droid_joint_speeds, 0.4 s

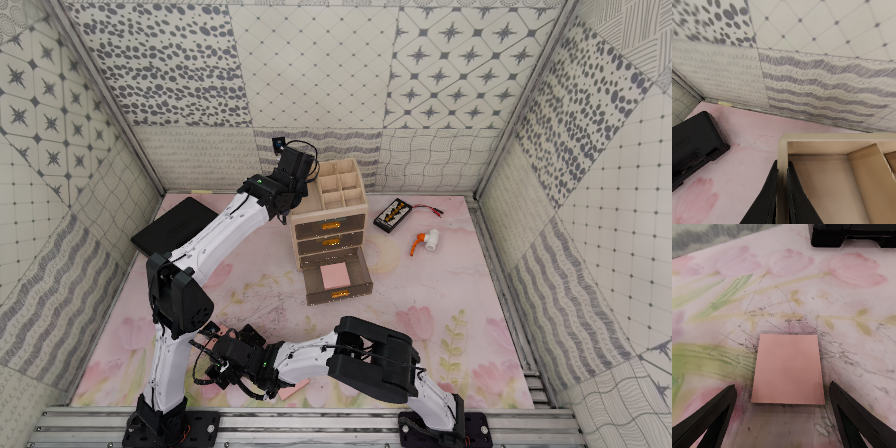R joints 78 123 74 7 17 13, 165 213 28, 43 62 -66, 83 -56 0, 93. L joints -34 125 129 -44 -40 -27, 530 79 273, 83 19 -52, 22 -97 -1, 9. Camera -114 -55 872, 64 0 -77, 0 -100 1

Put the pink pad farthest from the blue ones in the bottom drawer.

[0.00, 0.05, 0.04, -0.02, 0.01, 0.02, 0.00, 0.00, 0.00, 0.00, 0.00, 0.00, 0.00, 0.96]
